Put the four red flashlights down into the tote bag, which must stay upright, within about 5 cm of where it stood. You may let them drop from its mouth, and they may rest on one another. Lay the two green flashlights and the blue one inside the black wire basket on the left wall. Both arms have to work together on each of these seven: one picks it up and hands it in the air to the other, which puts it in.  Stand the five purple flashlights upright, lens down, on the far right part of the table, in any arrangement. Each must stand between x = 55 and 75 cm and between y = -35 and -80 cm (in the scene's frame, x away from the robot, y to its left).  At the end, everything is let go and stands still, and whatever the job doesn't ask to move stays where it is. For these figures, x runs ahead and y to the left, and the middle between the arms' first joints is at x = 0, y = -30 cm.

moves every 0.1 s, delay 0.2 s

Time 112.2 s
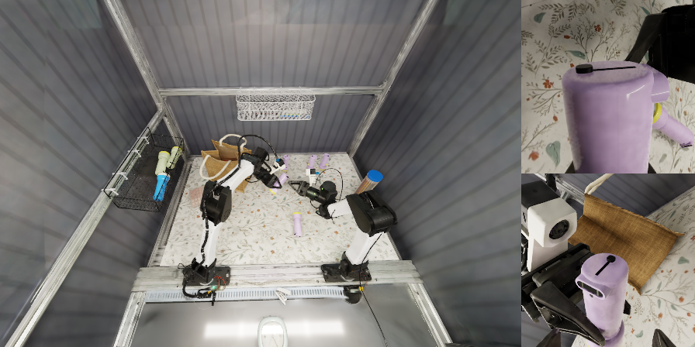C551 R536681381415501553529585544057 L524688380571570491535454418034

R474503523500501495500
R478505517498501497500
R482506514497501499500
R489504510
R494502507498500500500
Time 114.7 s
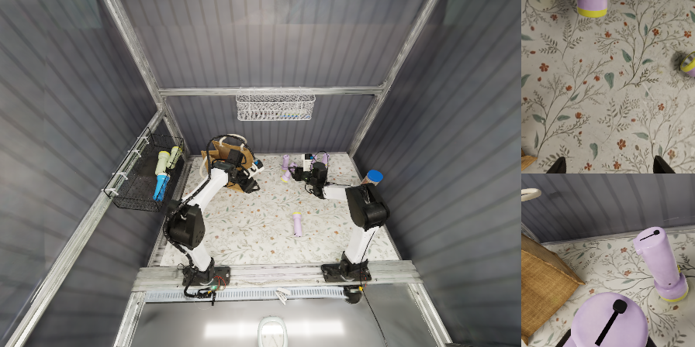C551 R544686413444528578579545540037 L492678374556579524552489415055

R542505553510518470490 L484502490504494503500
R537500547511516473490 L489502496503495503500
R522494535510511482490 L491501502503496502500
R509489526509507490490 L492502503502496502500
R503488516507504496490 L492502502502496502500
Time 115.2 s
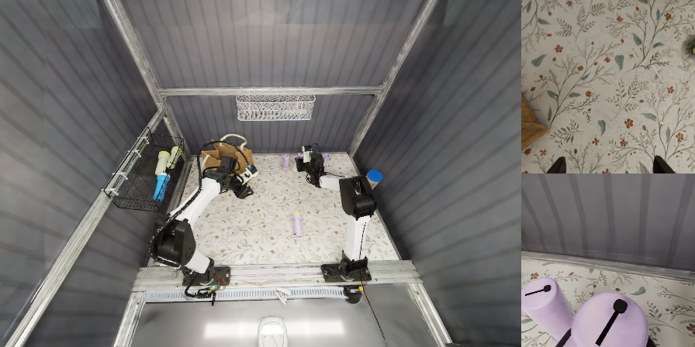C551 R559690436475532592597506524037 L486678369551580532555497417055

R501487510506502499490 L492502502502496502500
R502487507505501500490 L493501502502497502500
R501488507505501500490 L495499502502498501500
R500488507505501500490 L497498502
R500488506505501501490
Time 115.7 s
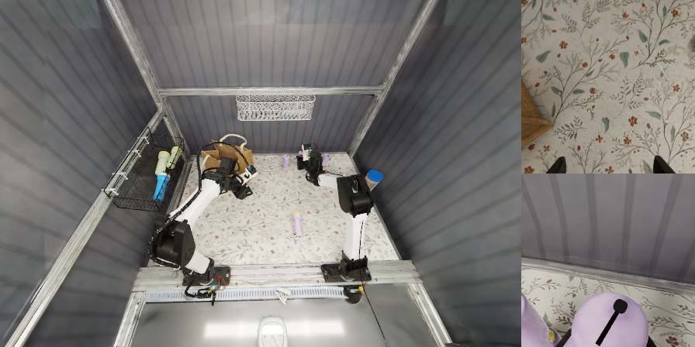C551 R560690438479531593598501522037 L484678370549580534557500418055

R500490506504501501490
R500493504
R500497502
hold
R500502499
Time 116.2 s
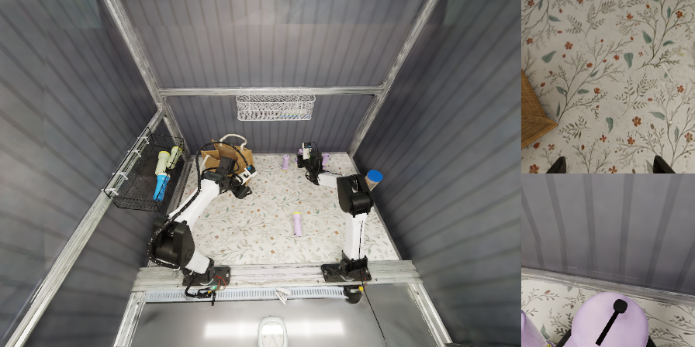C551 R560687440480526594598500521037 L484678370549580535558500418055

R500502499
R500502499
R500502499
R500502499
R500502499
R500502499
R500502499
R500502499
R500508501501499501490 L504502491495491502500
R500514502504499502490 L507503482490483504500
R499524501503499502490 L518509475482472506500
R498532499 L528515472475463508500
R498527498500499501490 L536518473472459509500
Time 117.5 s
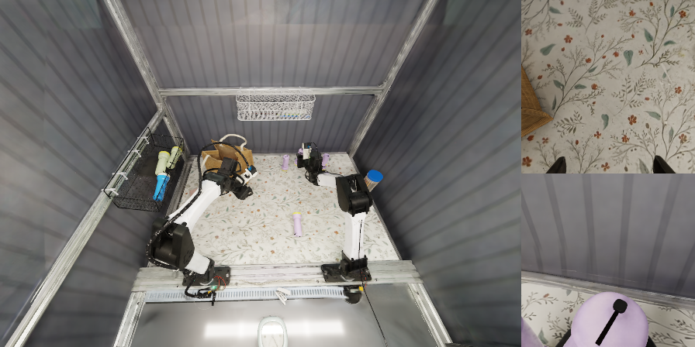C551 R560689441480524595598500521037 L486678367545582535564497423055

R499519498500499501490 L540520477472457510500
R499508498 L542525475472457510494
R499502498 L543526472472458511494
R498501497500499501522 L548526469472461510500
R498502497499499501522 L553526467472464509500
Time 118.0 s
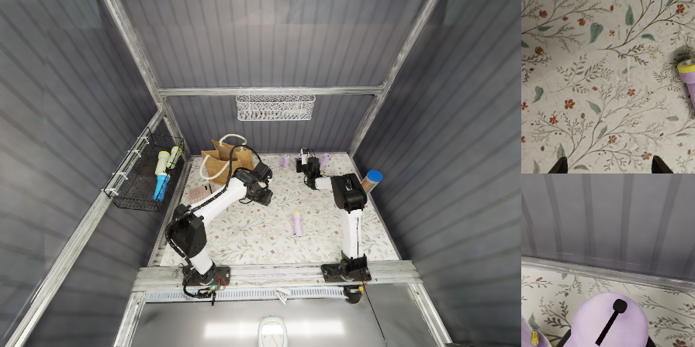C551 R560698441480525595598500521037 L506684356527595519589484457051

R499503496498499500516 L556527467476470507500
R499505495 L557528466479476506500
R499498483498497500500 L552527472488485504500
R498490472498495500500 L548525479495492503500
R500484455495485496500 L535521486500498503500
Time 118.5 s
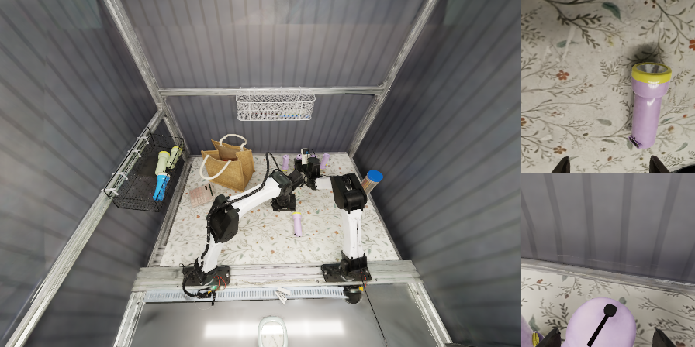C551 R560699440480526595598500521057 L534694345518598499598482495050

R501471447493475494500 L528517492502502503500
R510461445495471495500 L516513497501502503500
R516462444496471497500 L507510500501501503500
R515473446496474498500 L500510501501500504500
R510482449495477499500 L499509500501500504500
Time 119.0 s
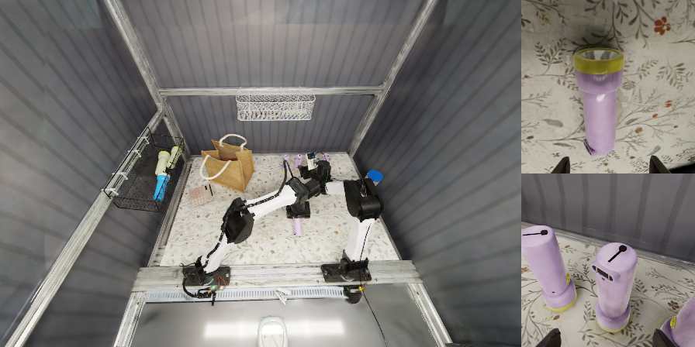C551 R566691421463533587592499540057 L546698340520598498598480494050

R507485462497484500500 L499509500501500504500
R507484474499490501500 L498509500500500505500
R503489484499494501500 L498509501500499504500
R499493488499495501500 L497507500500499504500
R496497490498496500500 L497503499
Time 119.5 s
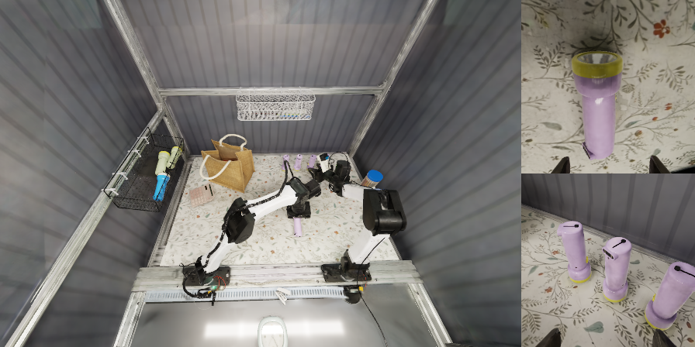C551 R573684411451533581585500552057 L546700341518598499598482494050

R497498491498496500500 L498500498
R497497492499497500500 L499500498
R498496493500497500500
R498495494
R499497496
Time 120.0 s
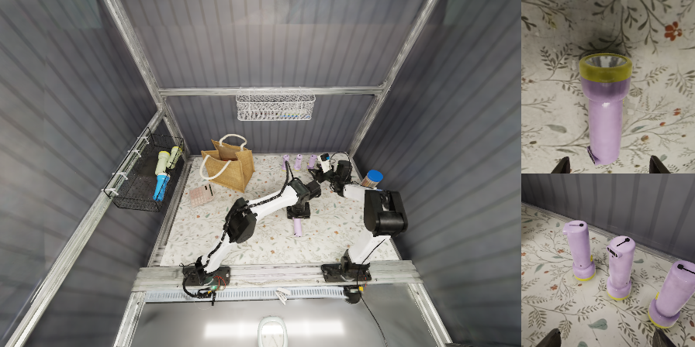C551 R572684409449534579584501554057 L545701340515599499599485495050

R500499498
R500502499
R501502500
hold
hold
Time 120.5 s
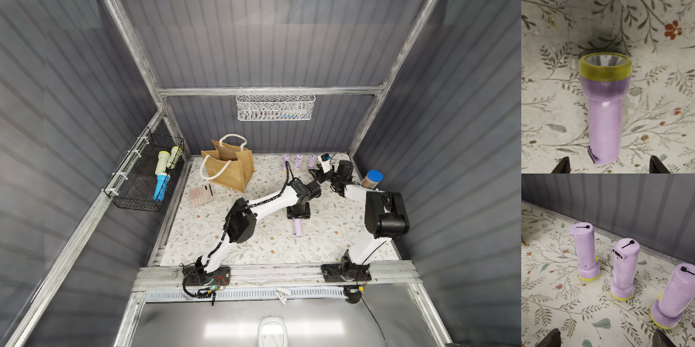C551 R572683408448533578583501555057 L545701340515599499599485495050

hold
R499491489512490493500 L511515501501503496500
R497482478525480486500 L521530503503505492500
R498484467538472479500 L519544501502504494500
R498485463548467474500 L515548499501504496500
R497492458552466472500 L511540499500503497500
R496496455554466472500 L507532499499502498500
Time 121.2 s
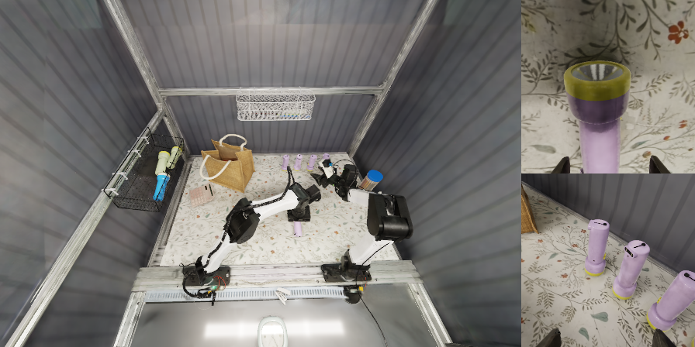C551 R574683399437524574569474568057 L548711340517599500598483493050

R494499453555468472500 L505518499
R493504452555469473500 L503510499
R492507451553472475500 L500505498499501499470
R491507450551474478500 L498504498498501500470
R487502447539481483500 L499503499498500500485
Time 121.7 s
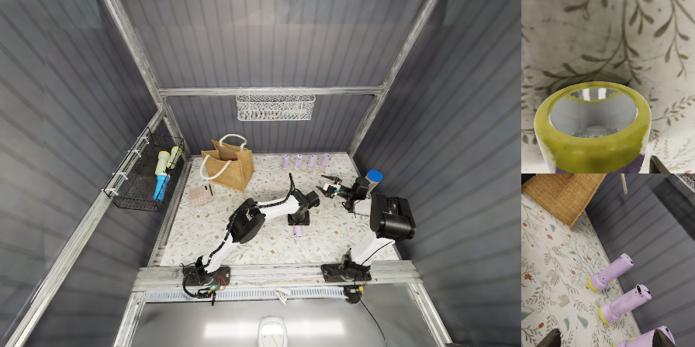C551 R575683384419508559532423555057 L548719340517598500598483492042

R483496446528487488500 L498503499499500500485
R477490458509497496500 L493488495496501501485
R475485473496504501500 L488473491494501503490
R472486486495503502500 L496457501492502490490
R471490494497500501500 L508444512491503475490
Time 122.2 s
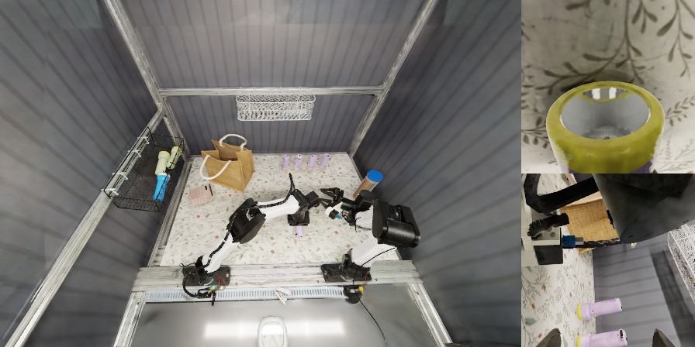C551 R568681362411503545510404525057 L547718339515599498599485492035

R483498502496501501500 L506441531489501465490
R493503505495503502500 L501438545489499461490
R500505506494504502500 L504441550488497462490
R500505505494503502500 L509445548487498463490
R500505505494503501500 L521442542486496465490
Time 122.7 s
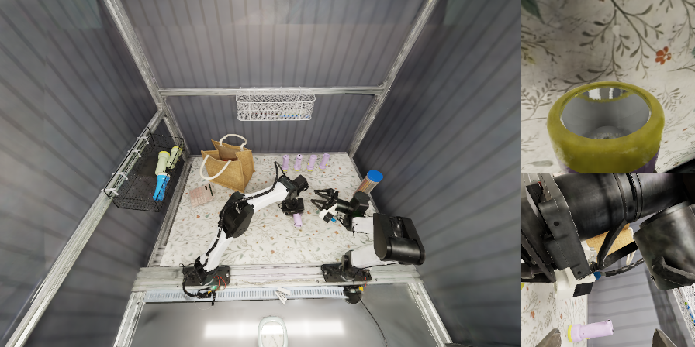C551 R561677359410502543509403523057 L544704353543590487590457503035

R500505505494503501500 L530443540485494465490
R500504504495502501500 L533452530485496469490
R500502503497501501500 L531459524487497472490
R500501502 L523471515492499479490
L515479510497500484490
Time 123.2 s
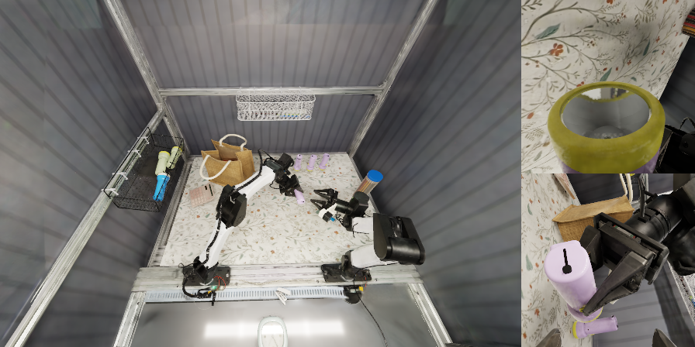C551 R561678360411503545510404526057 L550689369570569482571433519035

L509483506500501489490
L506486504501502491490
L504489503501502492490
L503489503501502493490
L503490503500502493490
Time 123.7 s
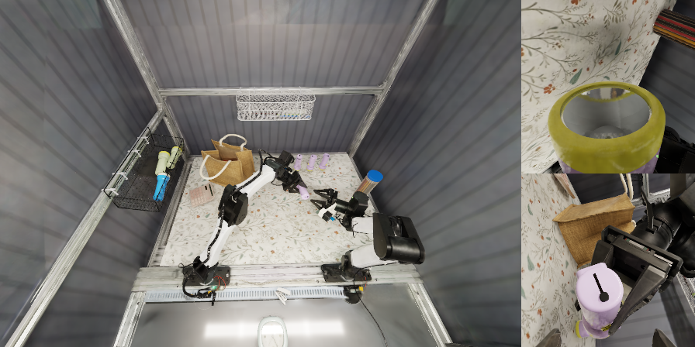C551 R561679360411503545511405528057 L555686372577561481564427524035

L502490502500502493490
L502492502500502494490
L501495501501501496490
L501496500
L500498499
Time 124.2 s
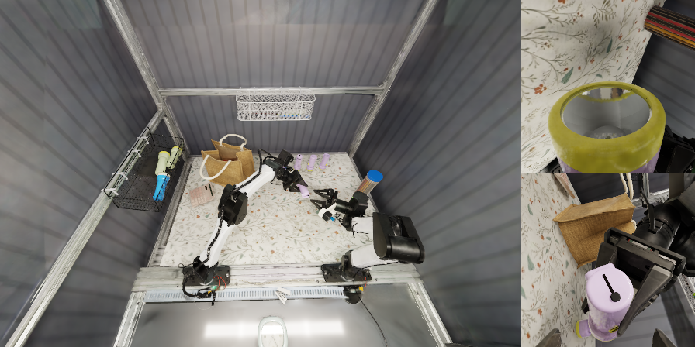C551 R561679360411503545511404528057 L555684373580557480560424524036

L500495499
L500495499
L500496499
L500496499
L500496499
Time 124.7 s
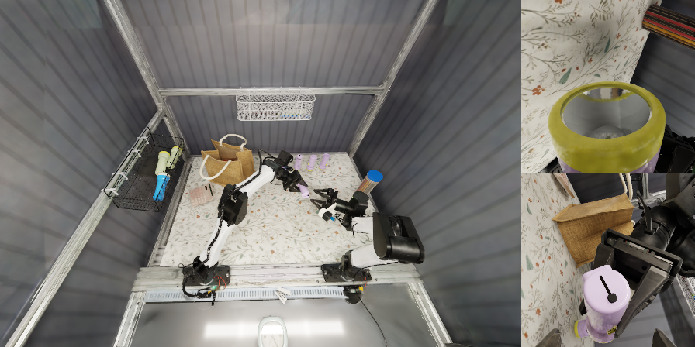C551 R561679360411503545511404527057 L555684373580556480559423524036

L500496499
L500496499
L500496499
R488499513500504501500 L500497500
R477498525500507502500 L500499500
R471498526500506502500
R475498522500505501500
R488497514501504501500 L500499502
R496498507 L500498502
R501500503500502500463 L500498501
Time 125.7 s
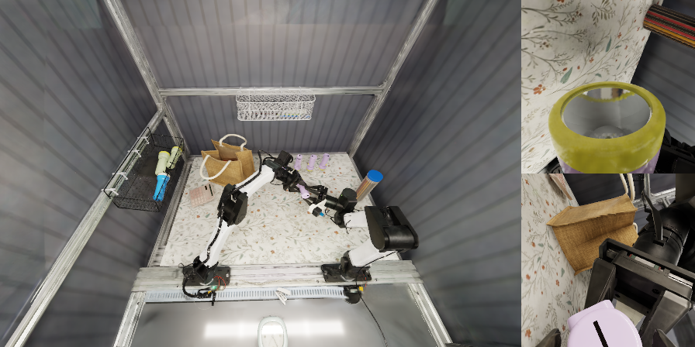C551 R549679366411502545511405528057 L555685373580556480560423524036

R501500500500501500463
R500500500501500500480
R500500499501500500485
R500500499501500499485 L499501501499500501521
R500501498501500499485 L499501501499500501521
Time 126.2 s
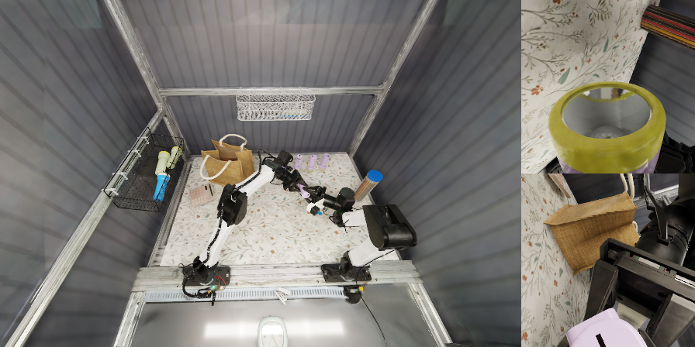C551 R549679367411503546512405528036 L555684373581556481559423523036

L498500500499500501515
R500499498
R500500498 L483494498500503501500
R500500498 L467487497501506502500
R513505487496499501490 L447491501514509510500
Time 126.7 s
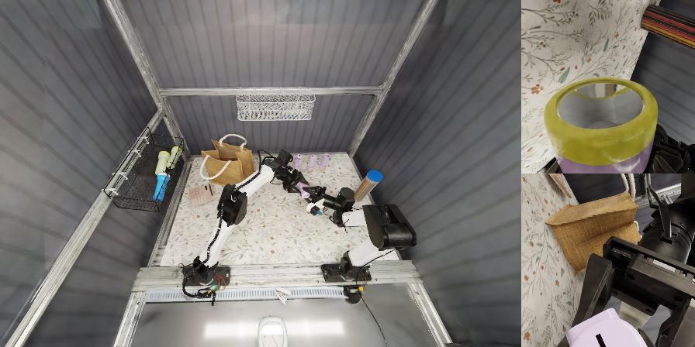C551 R549680367411503546512405529036 L555684372580556480560423523055

R525511476491498504490 L433497505526511518500
R546520478478505508490 L428503500535514523500
R558523485468511512490 L427510493538516526500
R563513507466518514490 L428515493538516526500
R564506524465523516490 L430515499540516524500
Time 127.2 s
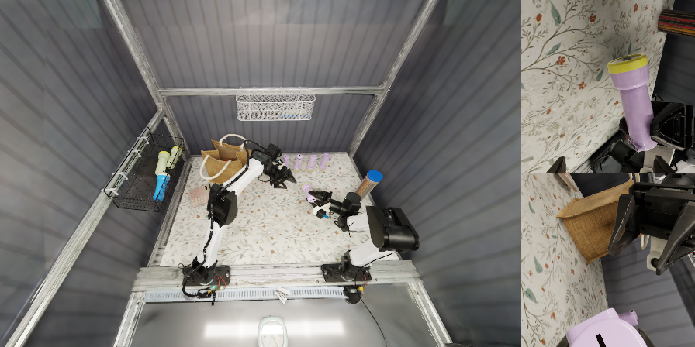C551 R563686364416507553519411542036 L532678373568572491572431495055

R561498542466526516490 L428514502539515524500
R561493555468529516490 L426512503538515525500
R557491561470530517490 L427509501537515525500
R554494562470530518490 L428508500536514525500
R549500563470530520490 L437507500532512524500
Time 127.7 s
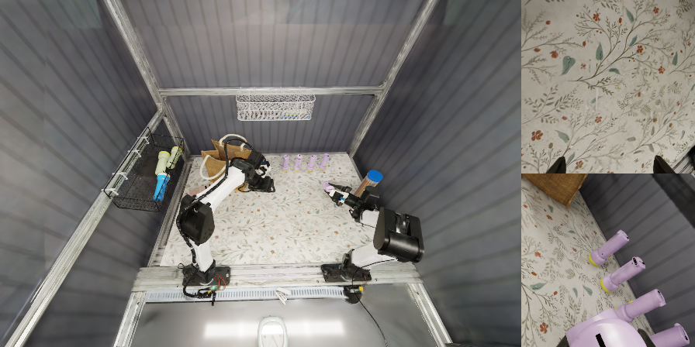C551 R585682378433515573545430556036 L507679367549586514582459459055

R545500564472530520490 L446506501528511522500
R543501565474530521490 L464508498519508516500
R542502565476531521490 L476512492510505511500
R543506564477533522490 L487512496504503507500
R544509563478535522490 L493511501501501505500
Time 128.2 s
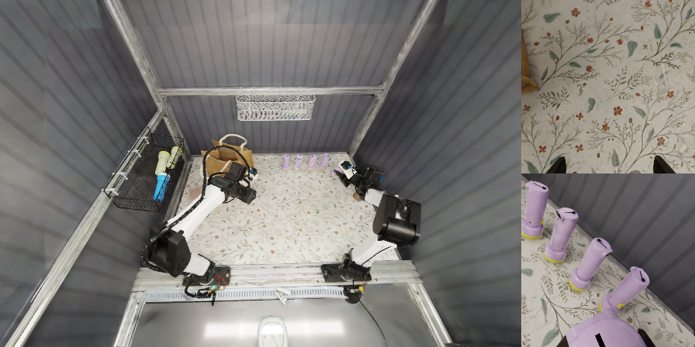C551 R605678408460529587578461549036 L485679361534586539580496440055

R543515560480537522490 L496509505501501503500
R541519557482538521490 L497509505
R534524546486536520490 L497509504
R529526537489533518490 L496509503499499503500
R518521524494524513490 L497509503499499503500
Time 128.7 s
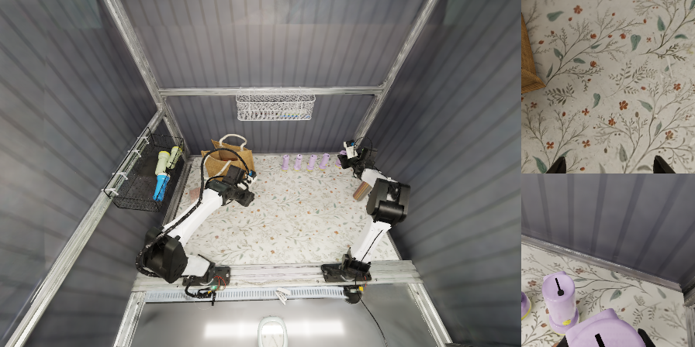C551 R619682434488543590598489518036 L485680361534585540578498438055

R510513518499515508490 L497508502
R506503511502509505490 L498507502
R505496509503505503490 L499505501
R505491509504503502490 L500502500
R504490508505502501490
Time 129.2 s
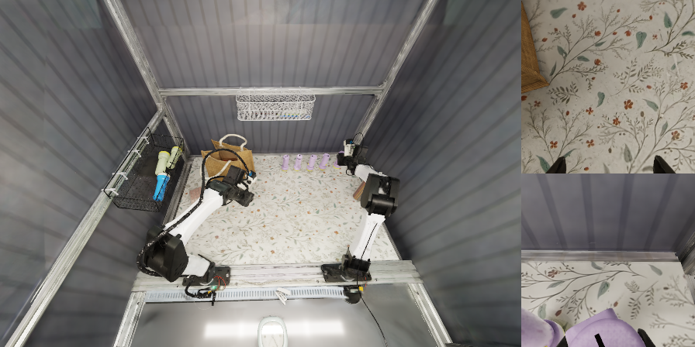C551 R622690439500550587600500500036 L484682361531586540579500439055

R503492507504502501490
R503494507504502501490
R503494506503501501490
R502494505503501500490
R501495503
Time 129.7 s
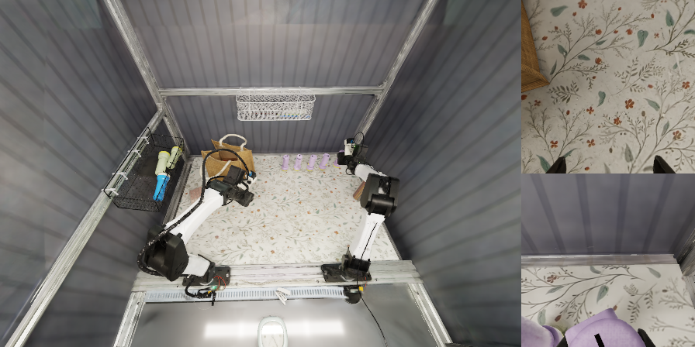C551 R623689440501548587600501498036 L484682361531586540579500439055

R501496502
R500498501
hold
hold
hold
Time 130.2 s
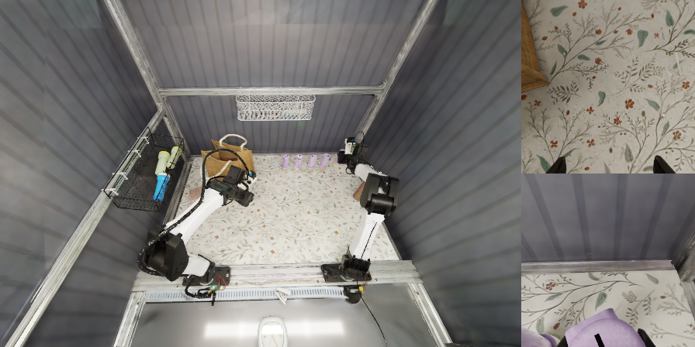C551 R623688441502546589600501498036 L484682361531586540579500439055

hold
R500506503502499499490
R500513506505498499490
R499523505504498499490
R499532501
R498533496498499500490
R497528495497499500490
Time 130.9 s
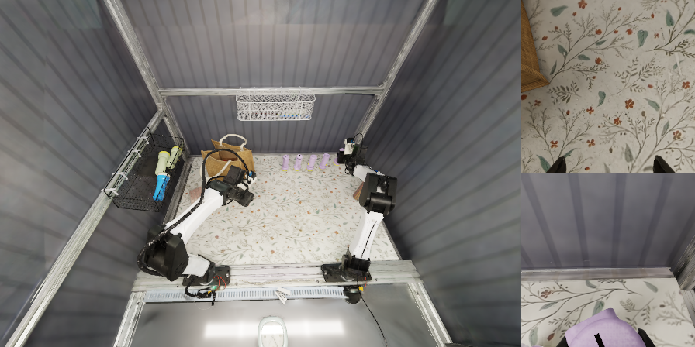C551 R624691443502542591600500498036 L484682361531586540579500439055

R497518495
R497512495
R498510494498499500523
R498510493497499500523
R498511492497499500517
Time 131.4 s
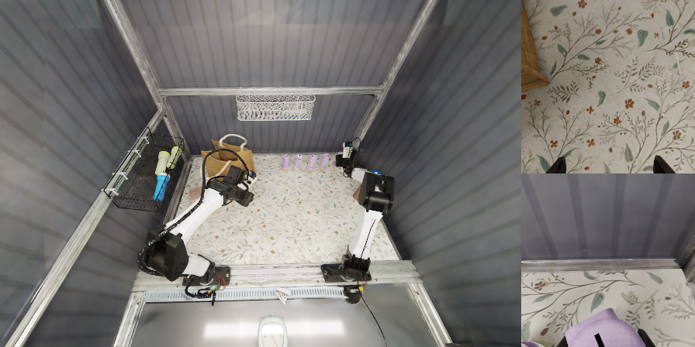C551 R624696443502543590600500498038 L484682361531586540579500439055

R498512491496499501500
R496505478495498501500
R495498466494496501500
R487482452498496500500
R479459448505496499500
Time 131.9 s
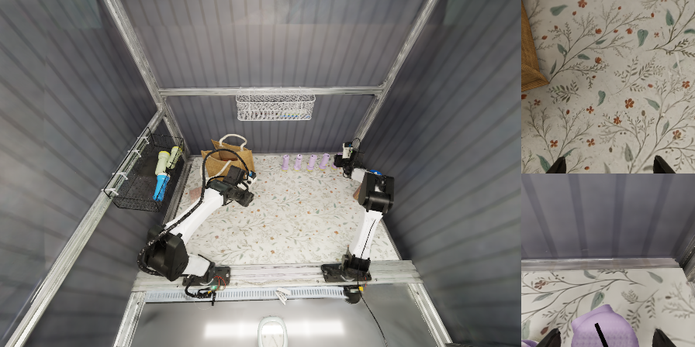C551 R623697441502544590600500498057 L483682361531586540579500439055

R475454442509497499500
R473460440511497500500
R473475436509497502500
R470486435508496504500
R477490439508496503500
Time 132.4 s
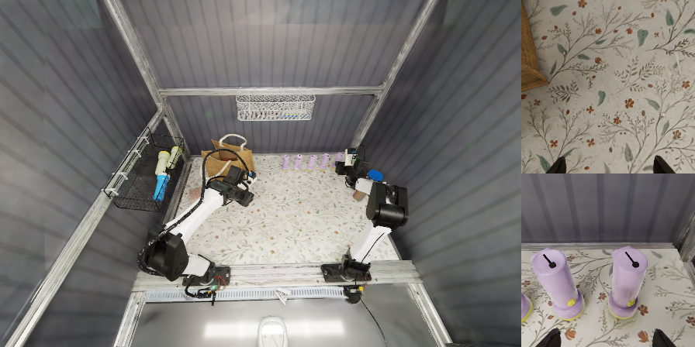C551 R615687417501539592600500499057 L483682361531586540579500439055

R484490444508496502500
R494498454505498500500
R500507461501499498500
R504510474
R502509483
